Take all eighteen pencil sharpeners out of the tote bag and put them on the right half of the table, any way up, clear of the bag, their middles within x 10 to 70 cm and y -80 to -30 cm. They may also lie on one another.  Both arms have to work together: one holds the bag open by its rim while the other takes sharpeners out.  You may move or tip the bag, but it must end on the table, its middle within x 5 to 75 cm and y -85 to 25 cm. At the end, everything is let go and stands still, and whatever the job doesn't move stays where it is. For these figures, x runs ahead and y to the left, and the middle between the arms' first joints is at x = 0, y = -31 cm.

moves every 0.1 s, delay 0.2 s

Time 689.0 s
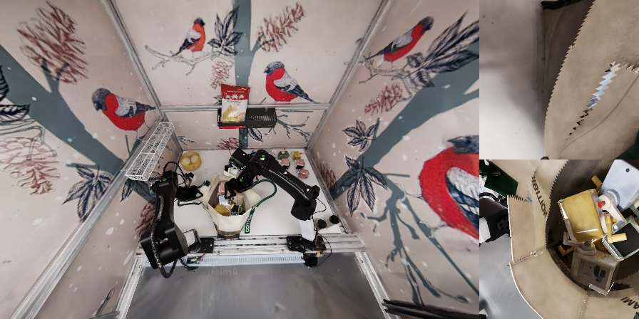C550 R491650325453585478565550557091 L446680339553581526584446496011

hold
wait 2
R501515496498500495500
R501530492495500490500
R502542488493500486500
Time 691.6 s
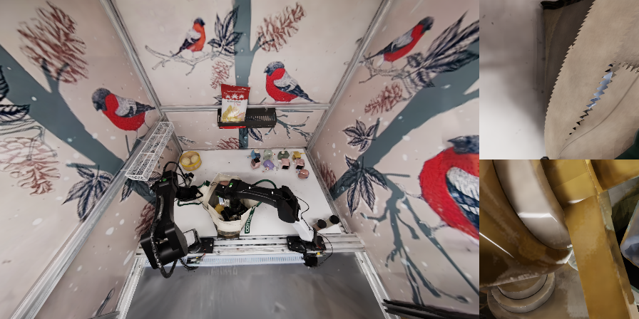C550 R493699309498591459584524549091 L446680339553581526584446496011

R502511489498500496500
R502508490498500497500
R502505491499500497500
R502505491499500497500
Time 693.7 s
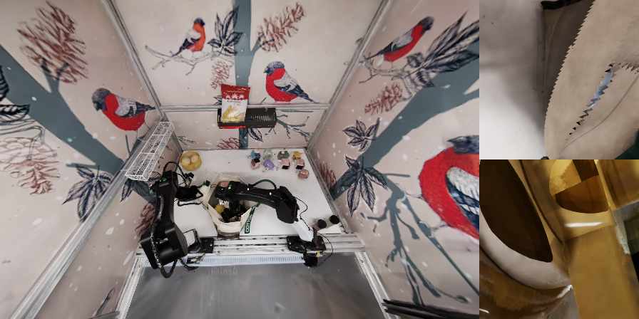C550 R493701308500591459585522549087 L446680339553581526584446496011

R495425520504500520490
R492417527507499527490
R497431520505499522490
R500430522507499523490
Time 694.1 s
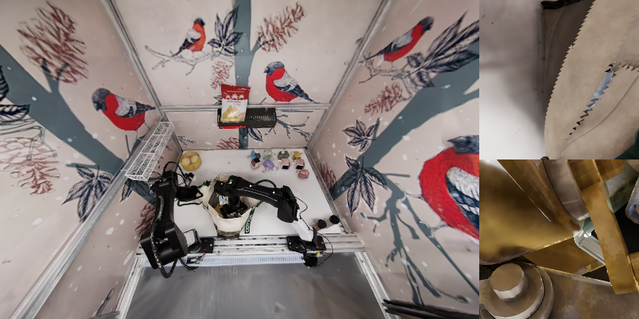C550 R491691312494592462583526550087 L446680339553581526584446496011

R502430524509500523490
R505422527512500526490
R505432522510500523490
R508427521512500524490
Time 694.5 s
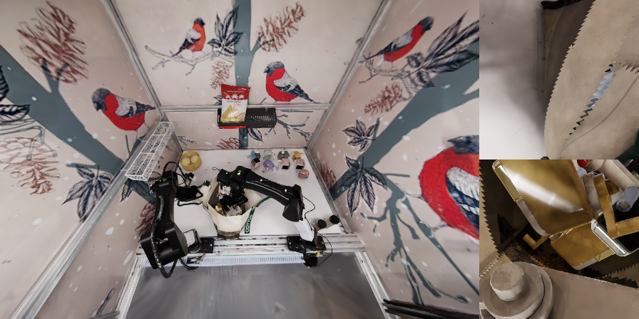C550 R489676318478592468577537552087 L446680339553581526584446496011

R514426522515500524490
R520419526518501526490
R518431520515501522490
R526436528517505520490
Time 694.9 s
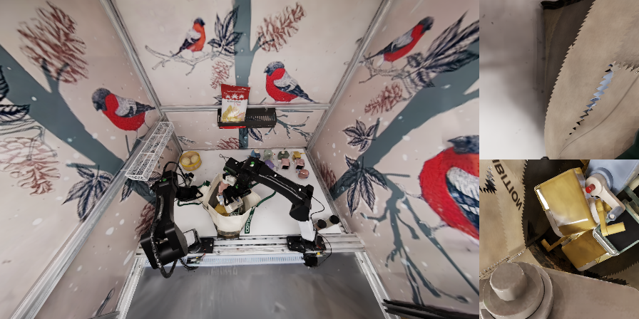C550 R492661323463590476570544556087 L446680339553581526584446496011

R533443535518507517490
R539455539518510513490
R542463542517512510490
R540471539516511507490
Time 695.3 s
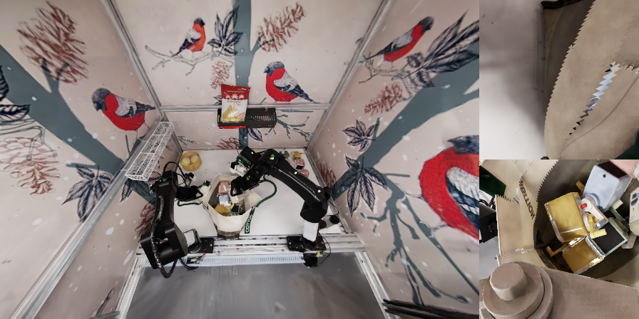C550 R500647330450586488567547557087 L446680339553581526584446496011

R537475538515511505490
R537477538514511504490
R538478538514512503490
R540477536514513503490
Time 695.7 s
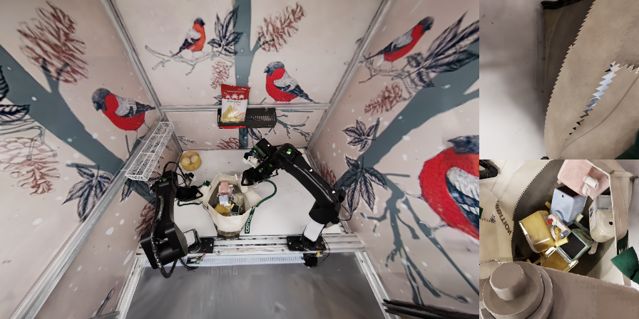C550 R512643340449586501573543552087 L446680339553581526584446496011

R542477535514513502490
R542476534514513501490
R543478535514513500490
R543480534513512499490
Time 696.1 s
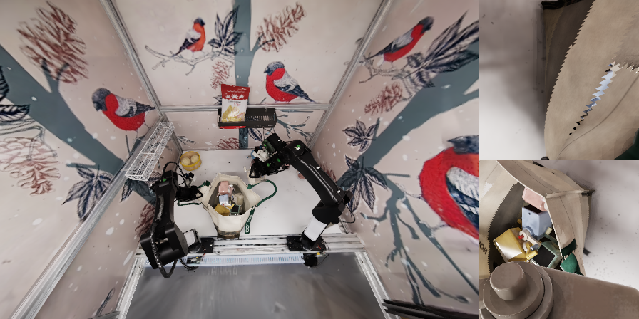C550 R523643350452587512581539544087 L446680339553581526584446496011

R544480532513512499490
R544484531512512498490
R543488531511511497490
R542491530510511496490
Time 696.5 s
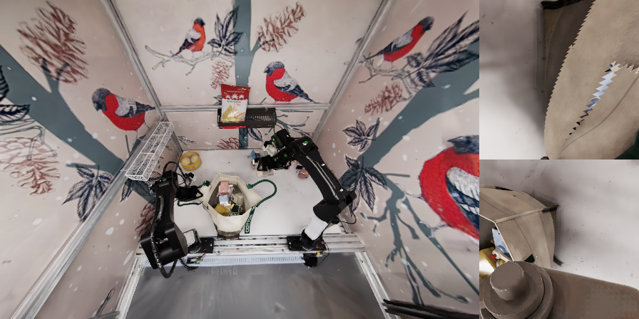C550 R534643360458588521588533535087 L446680339553581526584446496011

R541499530509510495490
R539507529507509494490
R537512530506509494490
R535512532507508494490
